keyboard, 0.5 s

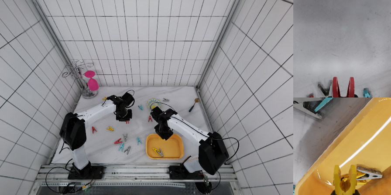R 101 777 324, -1 100 0, 66 1 -75, 16. L -137 773 443, 12 99 11, 99 -13 6, 16. Camera 887, 0 77 64, 100 0 0

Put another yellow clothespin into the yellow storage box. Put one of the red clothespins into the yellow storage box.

R> d53 f4 s21 e9 x16 L> d45 s36 i2 q1 l2 x16
